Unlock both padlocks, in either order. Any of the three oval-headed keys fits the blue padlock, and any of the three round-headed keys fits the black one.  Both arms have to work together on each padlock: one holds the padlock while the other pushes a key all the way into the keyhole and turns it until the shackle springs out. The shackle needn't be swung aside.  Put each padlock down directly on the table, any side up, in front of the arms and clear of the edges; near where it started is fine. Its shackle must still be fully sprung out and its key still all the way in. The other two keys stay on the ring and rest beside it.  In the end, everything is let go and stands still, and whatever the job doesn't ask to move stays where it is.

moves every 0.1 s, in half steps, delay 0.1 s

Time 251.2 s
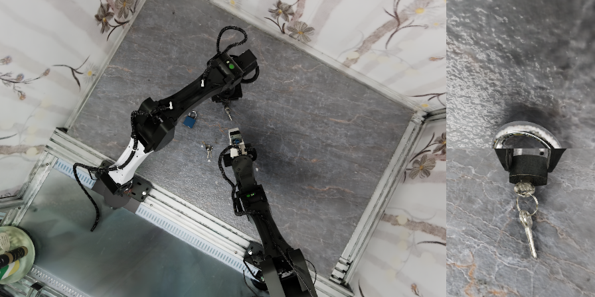C587 R503714274480554582597500524000 L497725308502600492599499515031

R497492504 L495522498
R499494503 L496516500
L497508499
hold
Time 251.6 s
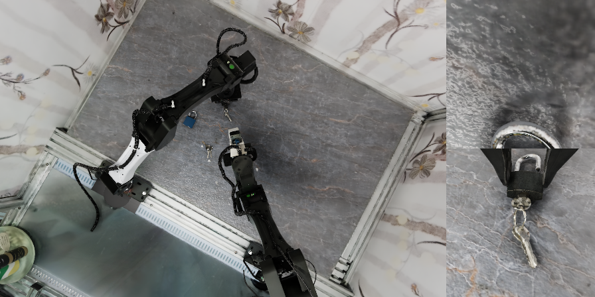C587 R503713274480553583597500524000 L496728308501599490599500515031

hold
hold
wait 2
L500498504505500502490
L498500508508500502490
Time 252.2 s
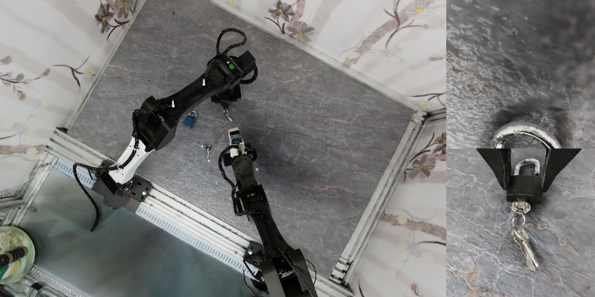C587 R503713274480552583597500524000 L496728308501599490599500515031

L497502511511500503490
L498502513513500502490
L496502514515500503490
L494502515516500505490
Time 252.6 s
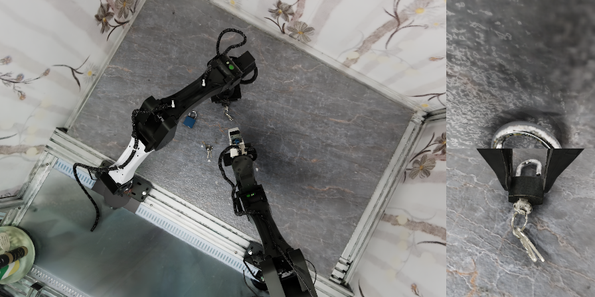C587 R503713274480552583597500524000 L496728308502600491599499515031

L494502515517500507490
L492504515518498508490
L492502515517498507490
L492502515515498508490
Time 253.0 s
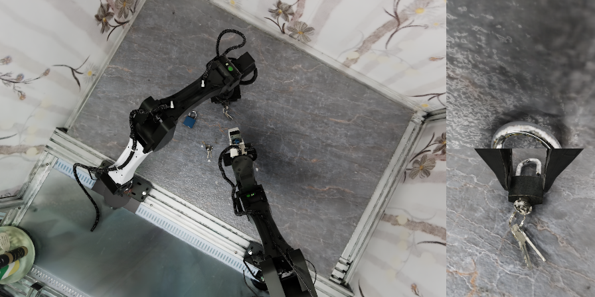C587 R503713274480552583597500524000 L496729308503600494599498515031

L492502515513498507490
L493502513513498507490
L495502512510498506490
L494502510506498503490
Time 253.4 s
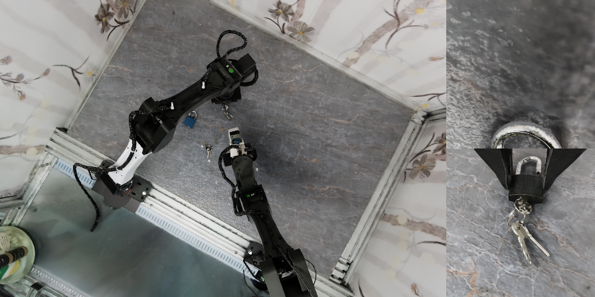C587 R503713274480552583597500524000 L496729309501600498599500515031

L495502507
L497502504
hold
hold
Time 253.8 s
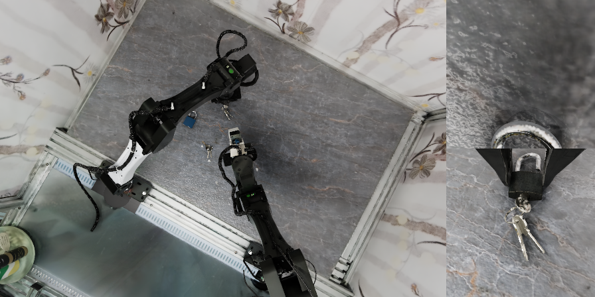C587 R503713274480552583597500524000 L496729310500600500599500515031

hold
L498502501500500500523
L497502499500500500523
L499500498500500500516
L505498497
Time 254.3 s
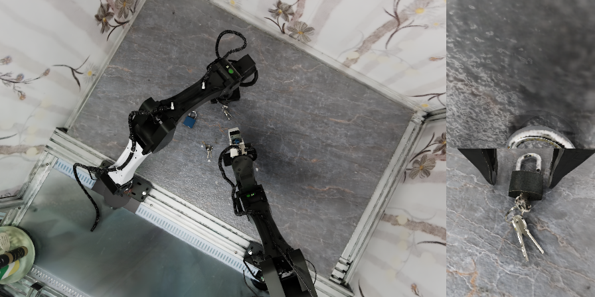C587 R503713274480552583597500524000 L495729310498600500599502515053

L506498499
L506498499
L506474499
L506448499
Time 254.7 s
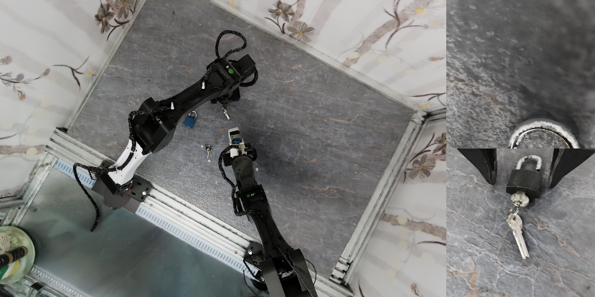C587 R503713274480552583597500524000 L495729310498600500599502515053

L506414499
L506384499
L489376483502516499500
L466386466504530503500
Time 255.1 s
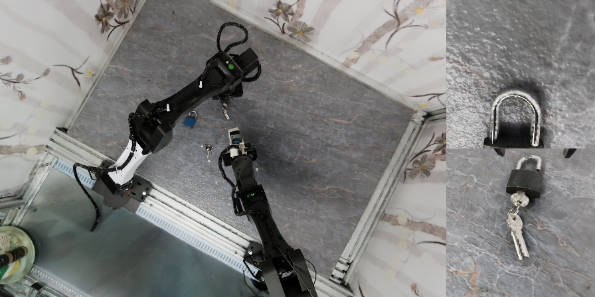C587 R503713274480552583597500524000 L498716313503600505599497515053

L437410443503538505500
L430410438509540500500
L442416447513538495500
L453430455518538490500
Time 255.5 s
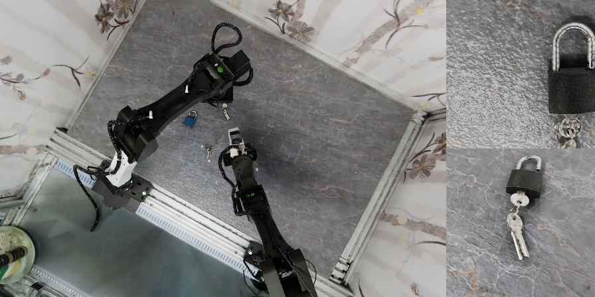C587 R503713274480552583597500524000 L485708303498600503600502500053

L455450459519536490500
L452464453516536491500
L454470452518536490500
L456474456518536488500
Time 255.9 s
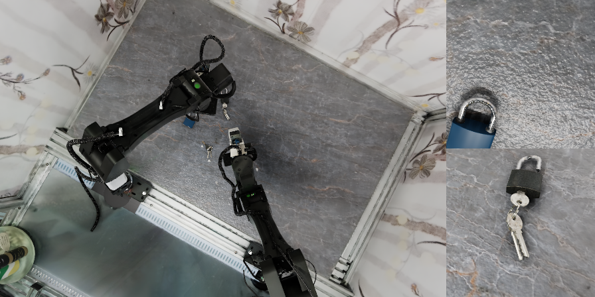C587 R503713274480552583597500524000 L475705295500600509599501485053

L456480456517536489500
L460492460517538489500
L466500466518538490500
L472506470518536490500
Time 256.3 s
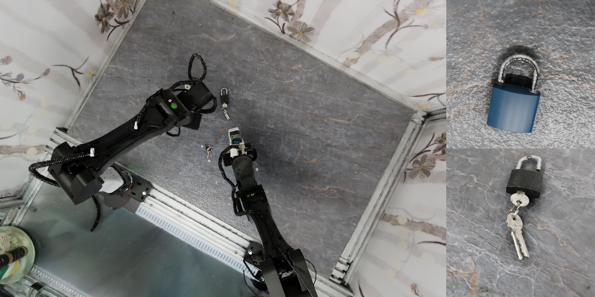C587 R503713274480552583597500524000 L464707286504599513595500470053

L485498481516530491500
L500498491515526490500
L508502498515524490500
L508506498511522492500
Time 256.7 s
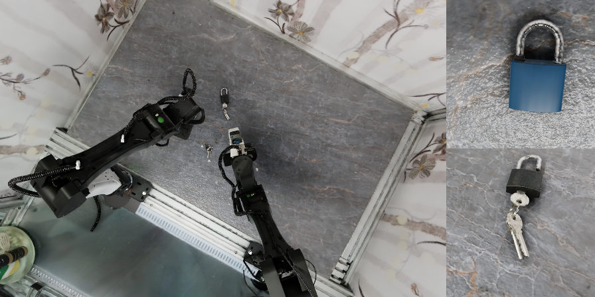C587 R503713274480552583597500524000 L459711282507598516592500460053

L508504498510520493500
L513496502511518492500
L511494503511518492500
L510494501510516493500
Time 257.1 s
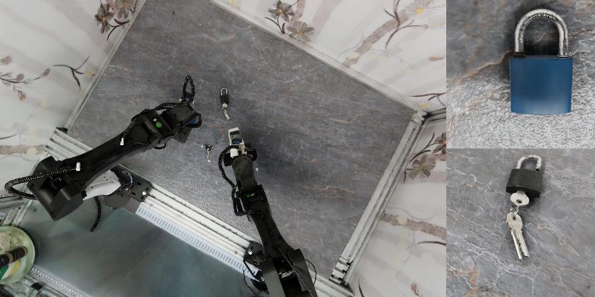C587 R503713274480552583597500524000 L458714281508598518589501454053

L510494501510516493500
L510492501510514493500
L513488502508512493500
L514482504507510492500
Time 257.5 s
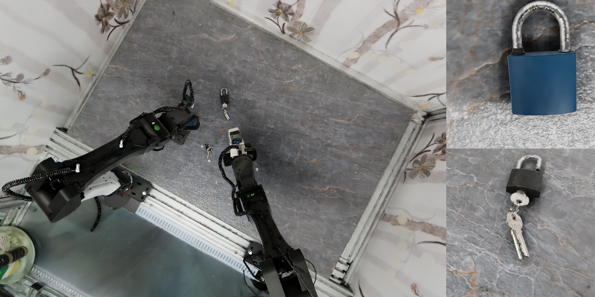C587 R503713274480552583597500524000 L457717280510598519587501450053

L516480505505508493500
L514480504506506494500
L513482502504506495500
L513482502504506495500
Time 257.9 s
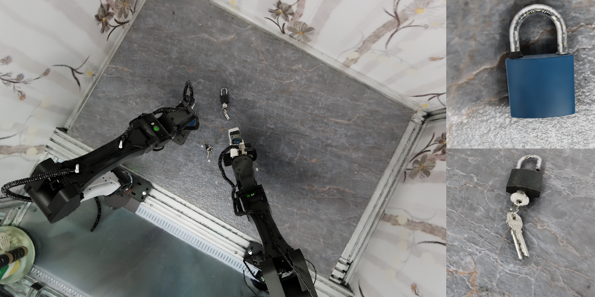C587 R503713274480552583597500524000 L458716280511597520586501449053

L511482503504504495500
L511484503504504495500
L509488504
L506492503
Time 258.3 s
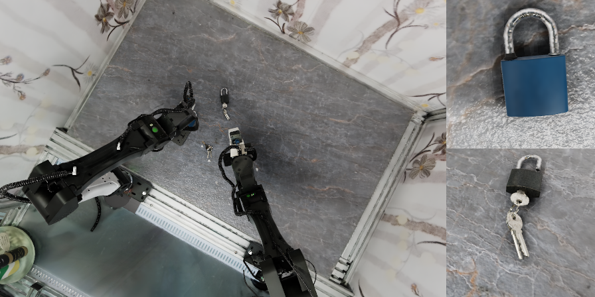C587 R503713274480552583597500524000 L458715280512597521585501447053

L506494503
L505496504
L504496503
hold
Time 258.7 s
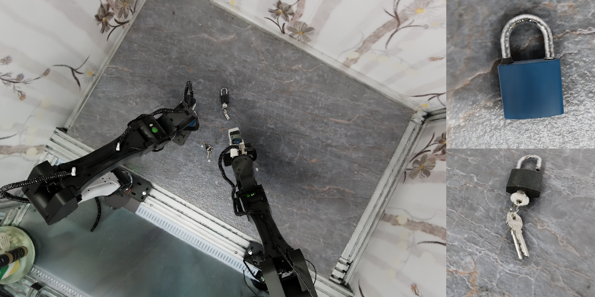C587 R503713274480552583597500524000 L459714281513597522585500447053

hold
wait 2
L515512519498492501500
L530522538498488501500
L526524536498488501500
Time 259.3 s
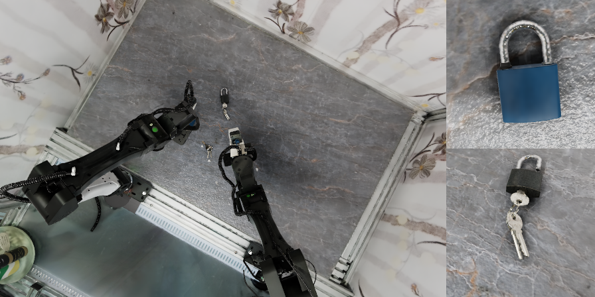C587 R503713274480552583597500524000 L462714283514597522585500448053

L519542531498486501500
L510546522498484501500
L508546523498484501500
L503548519499486503500
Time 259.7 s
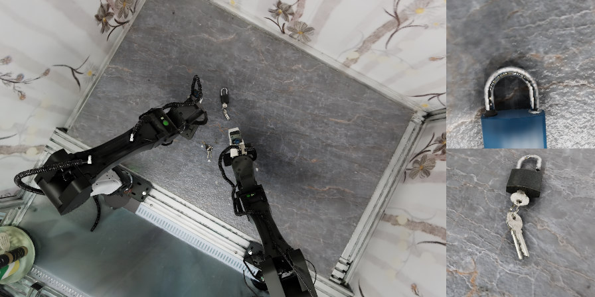C587 R503713274480552583597500524000 L465719286513597522587499451053

L500542516501490502500
L496540514501492502500
L491542509497492504500
L486542503496492505500
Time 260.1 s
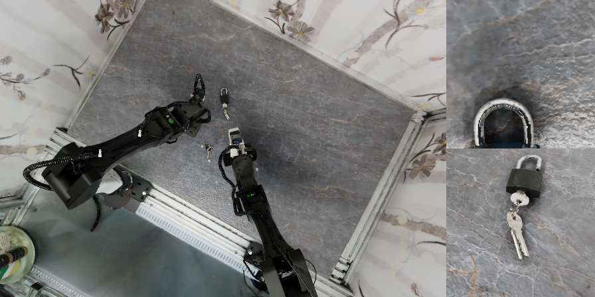C587 R503713274480552583597500524000 L468721289515596524588498453053

L481544499495492507500
L480544497495494507500
L479548495495494507500
L477546495495494507500
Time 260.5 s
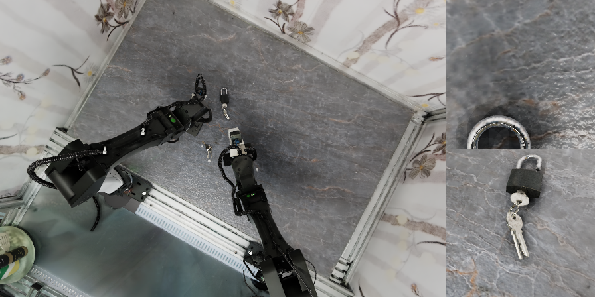C587 R503713274480552583597500524000 L469724289515596524588498453053

L477540495495494507500
L479532495495494507500
L479530495495494507500
L477530495495494507500
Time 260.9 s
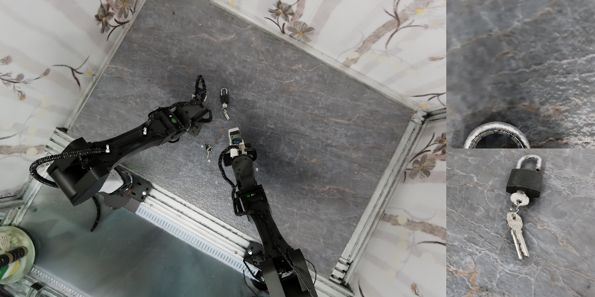C587 R503713274480552583597500524000 L469725289515596524588498453053

L477530495495494507500
L478526494495494507500
L484522491494496506500
L487518489494498506500
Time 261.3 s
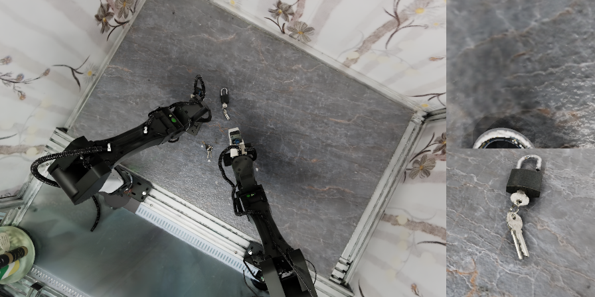C587 R503713274480552583597500524000 L467726290513596525589500455053

L491516487493500504500
L492514486493500504500
L498504492
L501500493
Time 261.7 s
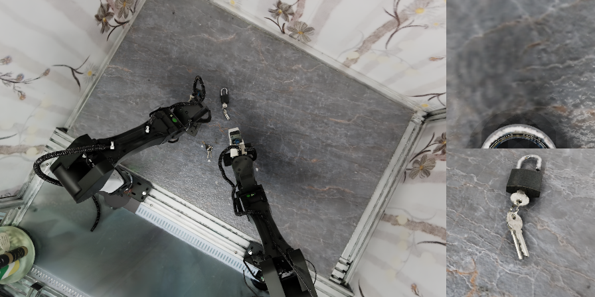C587 R503713274480552583597500524000 L466728289511596524590501456053

L501500493
L501500493
L501500493
L499500494
L501500493
L501500493
L499500494
L499500494
L501500493
R497496499495488491514 L501500493497502499472
R497490499493476483506 L501500493497502499472
R493484499492466477500 L499500494497502499486
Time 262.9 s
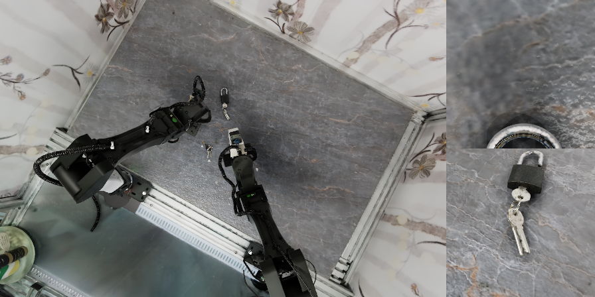C587 R503714273478556580596498527009 L466728289511596524590500456037

R488474502496460475500 L499500494497502499489
R481474499495456473506 L499500494498502501489
R478480494492454473506 L499500494498502501489
R479486491490458473505 L499470494494502489490
